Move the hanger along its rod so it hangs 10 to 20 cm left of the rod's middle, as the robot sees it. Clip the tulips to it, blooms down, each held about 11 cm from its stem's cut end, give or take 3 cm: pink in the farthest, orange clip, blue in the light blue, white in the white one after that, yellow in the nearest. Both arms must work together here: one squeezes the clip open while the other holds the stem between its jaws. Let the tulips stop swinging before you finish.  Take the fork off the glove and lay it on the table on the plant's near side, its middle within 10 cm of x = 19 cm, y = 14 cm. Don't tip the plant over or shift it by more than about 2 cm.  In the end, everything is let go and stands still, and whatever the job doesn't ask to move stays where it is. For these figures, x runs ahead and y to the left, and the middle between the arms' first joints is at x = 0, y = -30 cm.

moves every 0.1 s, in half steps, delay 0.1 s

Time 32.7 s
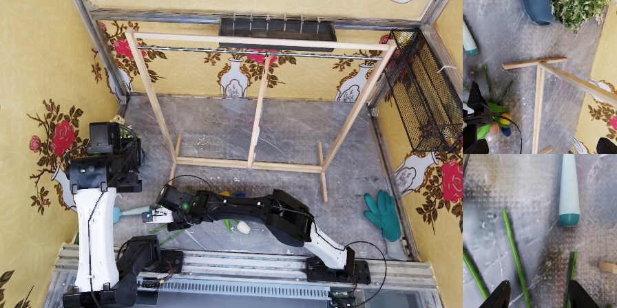C558 R451733329449584516483472594053 L434671347503584555495445584092

R515346509507502540500
R483358519511504541500
R471380524511504539500
R501388514506504536500 L504524496492496495495
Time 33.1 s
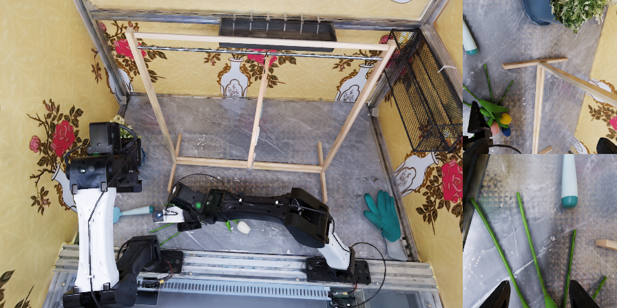C558 R456725328445582515485472595053 L434671347503584555495445584092

R530376506504504536500 L507548492483494491495
R544354503505504542500 L511572487473494488493
R515350511507504544500 L511556489479496489493
R491364517509504544500 L510536493486498493493
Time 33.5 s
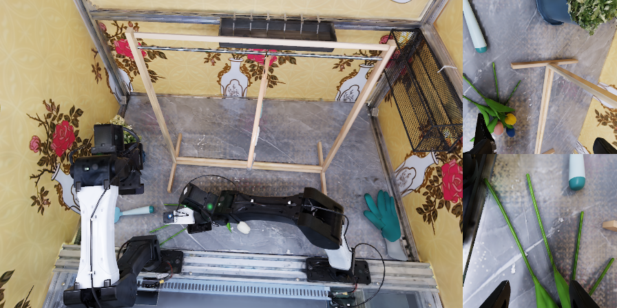C558 R467721325444582513486475596053 L435678346504588547491453588083

R501378514507504542500 L511542491483496491493
R530382506503504542500 L513564485475494490493
R550368503501506544500 L517580481469492488493
R525360508505506548500 L515562485475494490493
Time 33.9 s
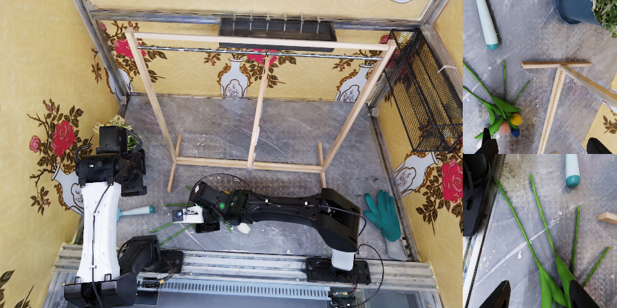C558 R473719324442581512488477597053 L435684345505591541487460591074

R521358509505506552500 L515560487477494489493
R529368508503504550500 L517566483475492488493
R548372505501504550500 L519580477469492488493
R531376510503504548500 L517562481475494490493
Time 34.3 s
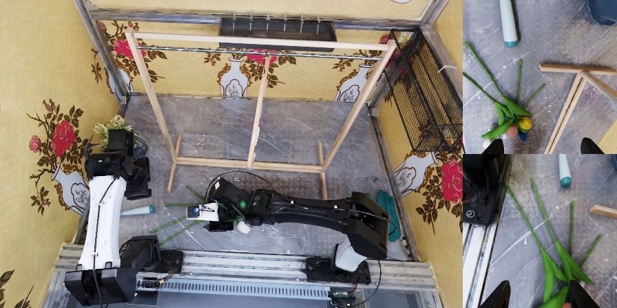C558 R482711323435575510492480598053 L437694343509595529481473594064

R529372510503504552500 L517560479475494490493
R535374510503504552500 L519564477475492490493
R553374511501506554500 L520580469469490488493
R537378512505504550500 L518564473473492490493
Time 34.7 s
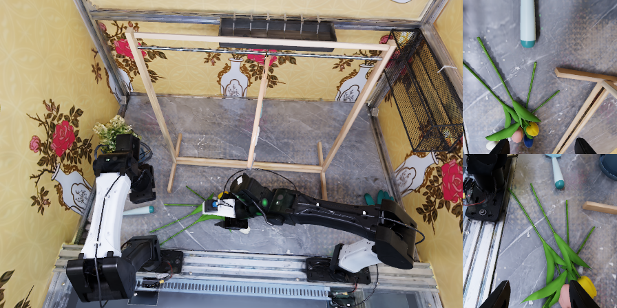C558 R493704323427568509498485599053 L439705340513598517476487596053

R535376514505504554500 L518562473473492492493
R539380516505504554500 L518566471473490492493
R557380518506506556500 L522582461467488490493
R541382515509504552500 L518564467471490492493
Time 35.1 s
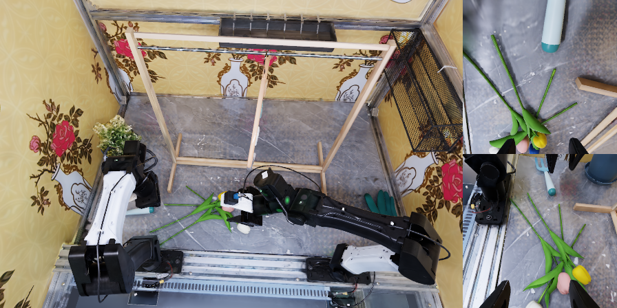C558 R501698324420559509504490599053 L440714338515599507472497596044

R537378520513506551500 L518564465473490492493
R540382526515508551500 L520568463473488492493
R556382534515514551500 L521584451467488490493
R542388525519510547500 L519564459471490492493
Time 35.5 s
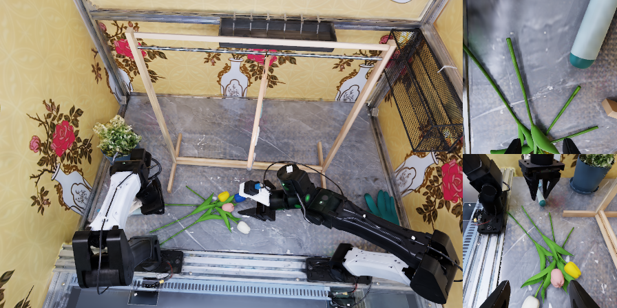C558 R509691328413548513512494599053 L442724334518598496466510594034

R536386530523510545500 L514534475484494495493
R539388540525514542500 L511512485492496497495
R547386551525518542500 L509506483492498499500
R539392540527514538500 L509506477490500497500
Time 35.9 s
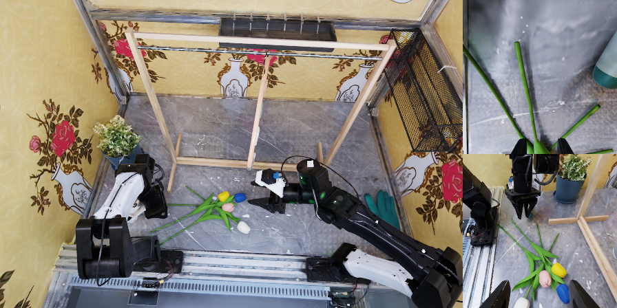C558 R516685334410537521522497598053 L443730332520598492463515592026

R530394532530510536500 L506506474488500497500
R524402527530510532500 L506506474488500497500
R526404528530510528500 L506504474488500499500
R522406525532510526500 L505502478490500499500
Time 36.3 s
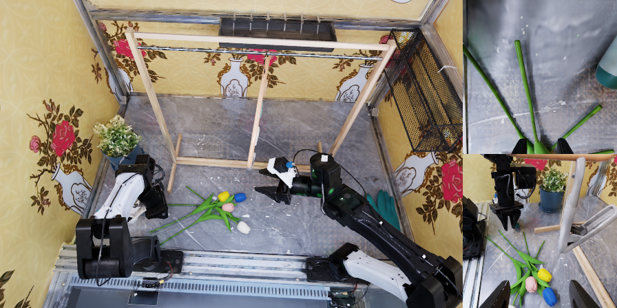C558 R521680341409529529529498596053 L444730332521597491463516592026

R519408519532508524500 L503500484492500499500
R517410515532506524500 L499500490
R517414515529506522500 L500500494
R515416513529506520500
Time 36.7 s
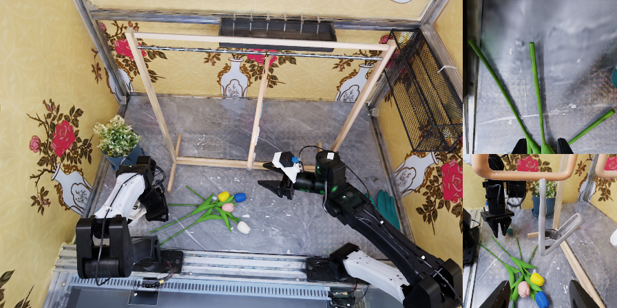C558 R523677344409525533533497594053 L445730329522597488463520591026

R515418513529506520500
R515416511531506520500
R515416509531506518500
R510420503529504516500
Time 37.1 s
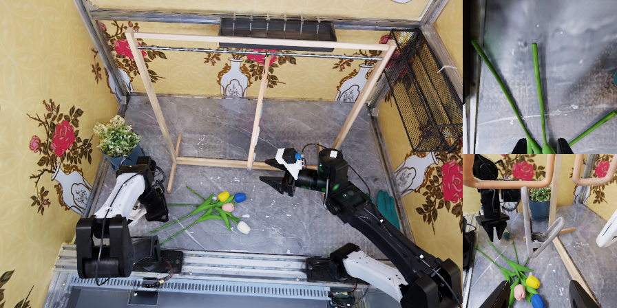C558 R524676347409523535535498594053 L445730329522597487463520591026

R510424499529504516500
R510424499529504516500
R510424499529504516500
R510424499529504514500
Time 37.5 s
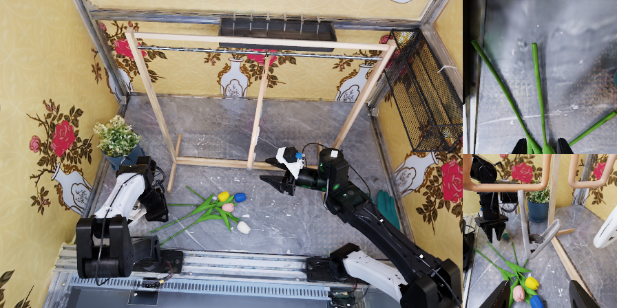C558 R524675347409522535536498593053 L445730329522597487463520591026

R508430497527502514500
R506444500523502511500
R502462502516502507500
R500478502508500503500
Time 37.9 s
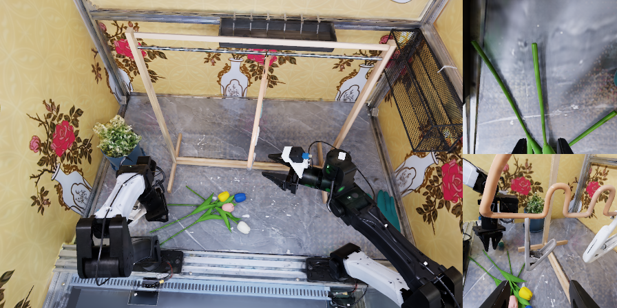C558 R526669347409514538537491592053 L445730329522597487463520591026

R500488502
R500496500
hold
R500504500
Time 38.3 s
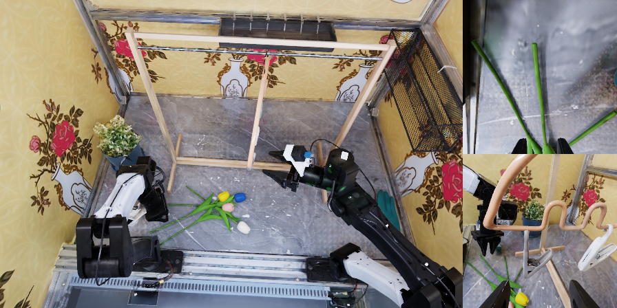C558 R526666347408511539537488592053 L445730329522597487463520591026

R500504500
R500504500
R500504500
R500504500
R500504500
R500504500
R500504500
R486506503 L487524489500494502500
R476508508 L474544476500488502500
R469510510 L466556470502484502500
R474504508 L473538488506490502500
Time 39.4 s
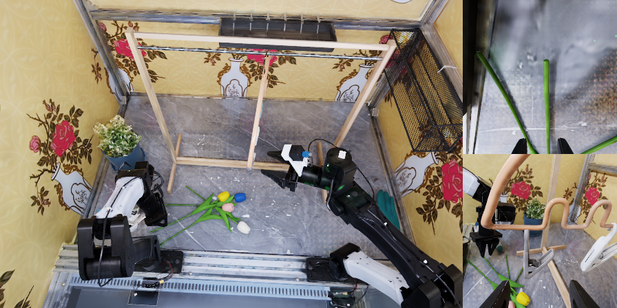C558 R524667347408513537536489593053 L443735325523596485459523588026

R471496512502504504500 L484530501510498503500
R467492516504504506500 L490526507510502503500
R469492514504504506500 L492522505506502504500
R473490516502504506500 L491516509506500504500
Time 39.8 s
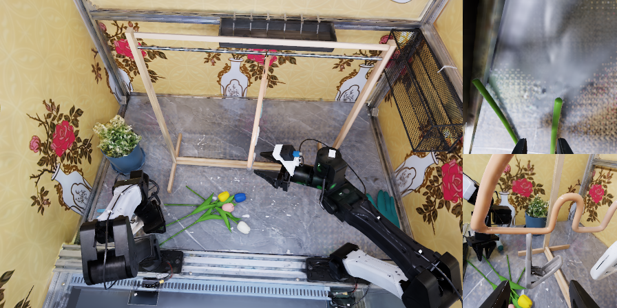C558 R519670349408514536535490593053 L441741322524596487457523587026

R475484514504504506500 L491512511506500504500
R477484514504504506500 L493512508
R479488511504504506500 L492510505
R481490511502504506500 L492508507
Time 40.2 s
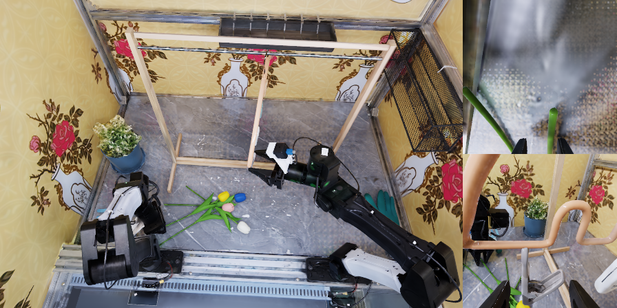C558 R516669350408513537536489593053 L441742323524596489457521588026

R479488509502502506500 L492508505
R479488509 L494508504
R484488507 L494508502
R490488505 L494510502
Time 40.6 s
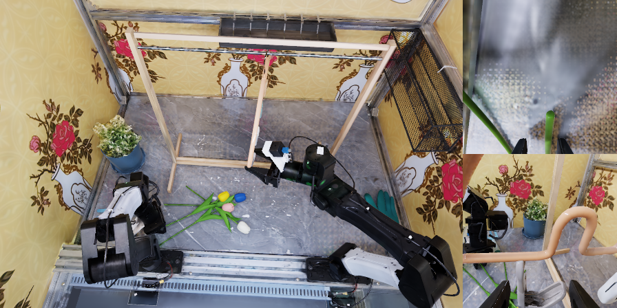C558 R513669352408513537536490593053 L441743323524596489457521588026

R492488503 L494510502500500504495
R494490502 L494512502500500504495
R494490500 L494512500500500502493
R494492500 L496512498498500502493
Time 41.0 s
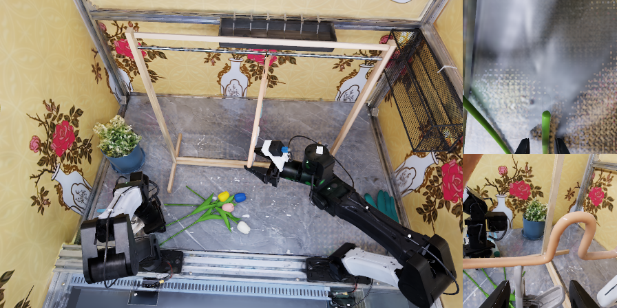C558 R513669352408512538536489593053 L441743324523597490457520588020

R494494500 L496512498498500502493
R496496502 L498510494498500502494
L498510494496500502495
L499510492
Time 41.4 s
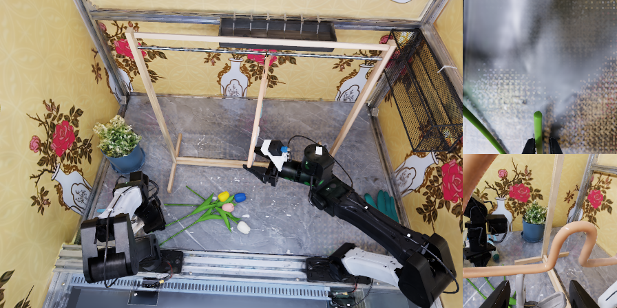C558 R512668352408511538537489592053 L440743325523597491457518588011

L499508490
L499506490
L499506490
L499508490
L499506490
L499506490
L499506490496498500495
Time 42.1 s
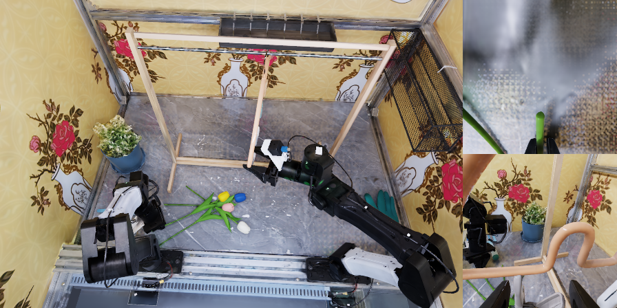C558 R512668352408511538537489592053 L440743325522597492457517589008

L499506490496498500495
L501506488
L501506486494500500500
L501506486494500500500
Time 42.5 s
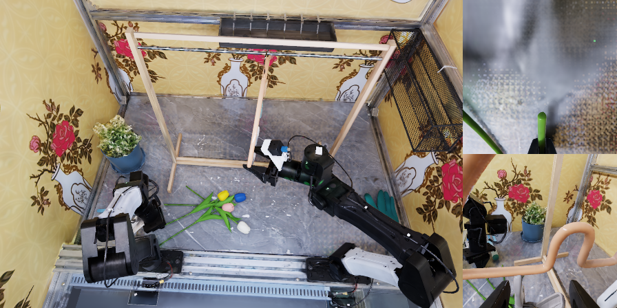C558 R512668352408511538537489592053 L440743325522597492457517589004

L501506486494500500506
L501506486492498501500
L501506486494498500500
L501506486494498500500
L499506486494498500500
L501506486494498500500
L501506486492498501500
L501506486492500501500
L499506486494498500500
L499506488494498500500
R500502496500500498471 L502478500494498500500
R497504492500500498471 L503452510494500500500
R497504492500500498485 L501446514494498500500
R499510490498502498471 L508434532504504498500
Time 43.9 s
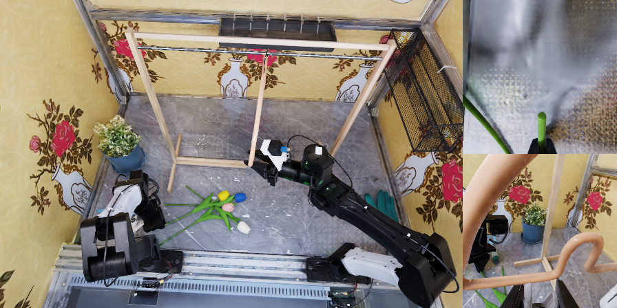C558 R512667352408510539537488592027 L440739326522597491458518589004

R499512488498502498473 L518430535512512493500
R501512488496502498483 L531438538519522489500
R503514490498500498483 L541448539529528484500
R505514492498500498483 L544460537533532482500
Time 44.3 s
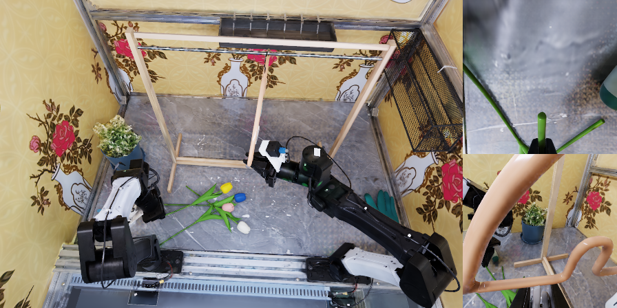C558 R511667351409510539538489592017 L442733331524597495464514592004

R505516492 L547462541537534482500
R505516492 L545462549543536483500
R503516492 L546462557547536483500
R502516494498498500490 L546460559549536483500
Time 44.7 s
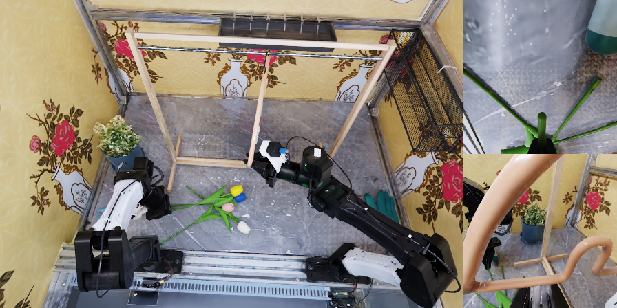C558 R511667351409510540539488592017 L449729334531595503481503598004

R498516496498498502490 L548460559549538483500
R496514496498498504490 L548460557549538483500
R494514496496498506490 L548458555551538485500
R492512497496498506490 L548458553551536485500
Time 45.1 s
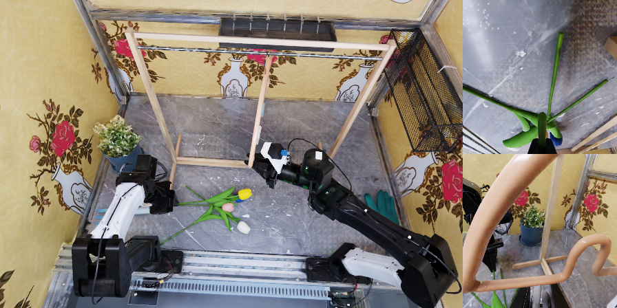C558 R512667351409507540540488591017 L455726340540591515498484599004

R492514499496498506490 L547456551553536485500
R490514499496498506490 L547456551553536485500
R490514501498498506490 L549452551555536484500
R490514501498498506490 L549448551555536484500
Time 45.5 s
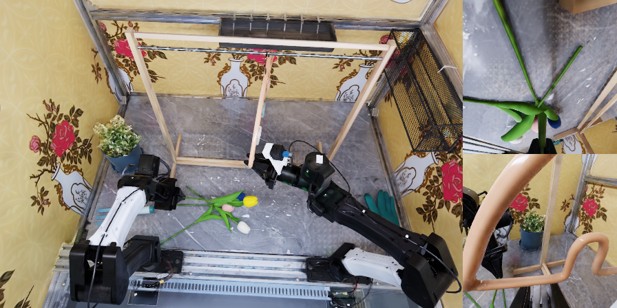C558 R511667350409502541540489591017 L460722345548584525513465593004

R490514501498498506490 L549444551557536484500
R490514501496496506490 L549440549559536486500
R490514501496496506490 L549438547561536486500
R490514501496496504490 L549434547561534486500
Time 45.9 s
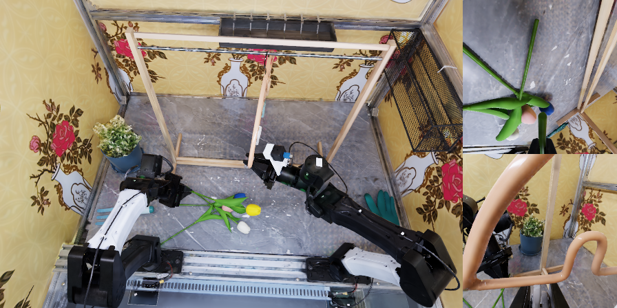C558 R511667351409498541541490591017 L466719349557575532525447581004

R490514499496498506490 L549432547563534484500
R488514499496498506490 L549428543563534484500
R490514501496498506490 L549424541565534486500
R490514501498498506490 L549418539567532486500
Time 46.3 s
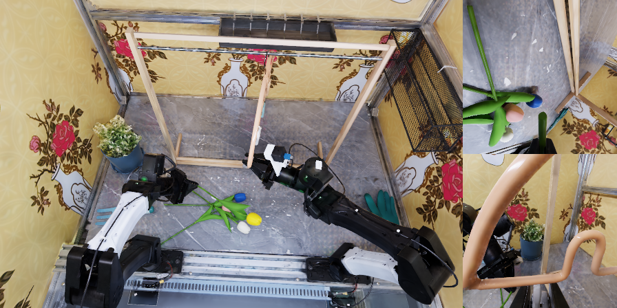C558 R510666351409493541542491590017 L472714353566565538532430563004

R490514501498498506490 L548416537569532486500
R490514501498498506490 L546414533569532486500
R490514501496498504490 L544412531571530485500
R490514501496498504490 L544410529573530487500
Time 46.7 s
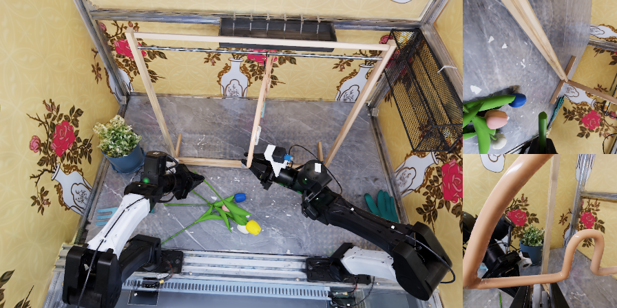C558 R510666351410488541542492590017 L477708356574552542536416541004

R490514501496498504490 L544408525573530487500
R490514503498498506490 L542404523573528487500
R490514503498498506490 L539404522573528487500
R490514501498498506490 L539408518573526489500
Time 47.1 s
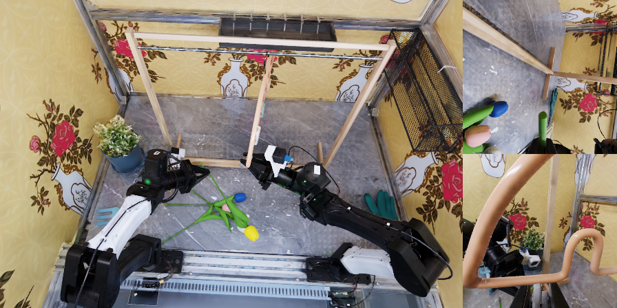C558 R509666351410484541543493590017 L483700359582537544536407511004

R490512501498498506490 L537408516575526489500
R492512501 L537406512575524489500
R494514500 L533404510577522489500
R494514500 L532402504577522489500
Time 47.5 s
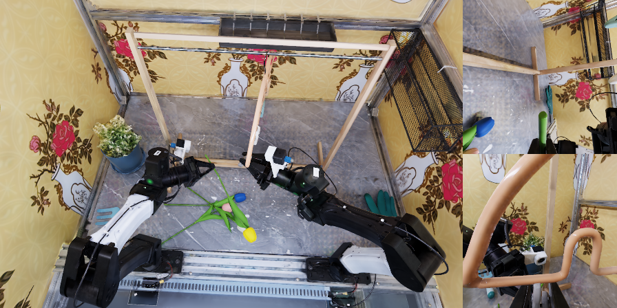C558 R508665351411481541543494590017 L487694361587524542533407484004

R494514500 L530400502579520489500
R494516500 L530400498579520489500
R494514500 L528402496579518489500
R496514500496498496490 L526402492579516489500
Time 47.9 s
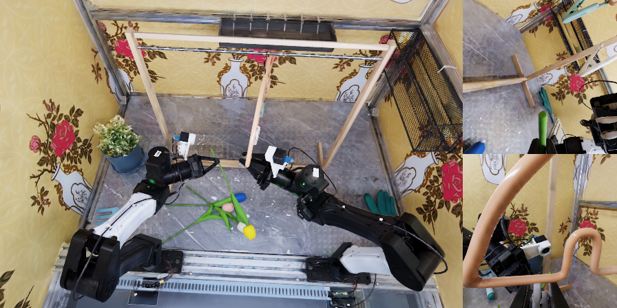C558 R508666351411480541543494590017 L491687362591512540529413460004

R496514500496498496490 L523402488579514489500
R496514500496498496490 L521404485581514489500
R496514500496498496490 L519406483581512489500
R496512498496498496490 L513420485565508490500
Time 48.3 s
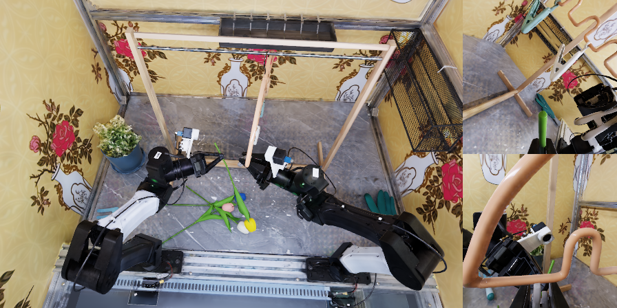C558 R508666351411480541543494590017 L494680362594499535523426437004

R496514498496498496490 L511422481561508490500
R496514498496498496490 L511426481559506490500
R498512498496498496490 L511430481557506490500
R498512500496498496490 L509438483548506491500
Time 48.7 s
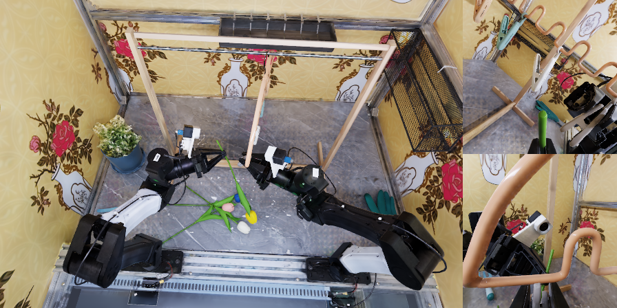C558 R508666351411480541543494590017 L496675361595490531519441421004

R498512500496498496490 L505438484546504491500
R498512498496498496490 L505438484546504491500
R498510498 L507438484546504491500
R498508498 L507438484547504489500
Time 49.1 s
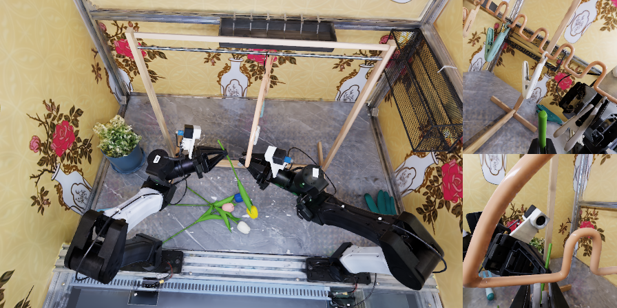C558 R508666351411480541543494590017 L497672360595486528518449416004

R498508498 L507438484543504489500
R498508498 L505440486539504489500
R498508498 L501444486534502492500
R498508498 L501448488528502492500
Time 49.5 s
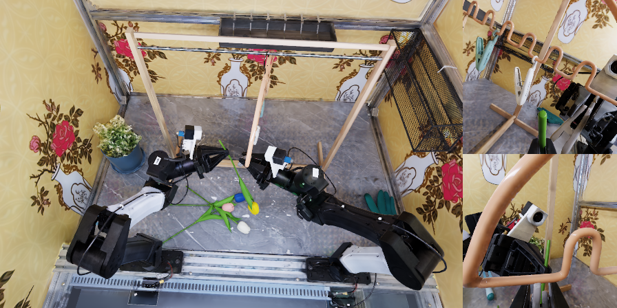C558 R508666351411480541543494590017 L498671359595483525516457411004

R498508498 L501450490526502492500
R498508498 L501450490524502492500
R498508498 L499450490524502492500
R498508498 L499456492522500493500
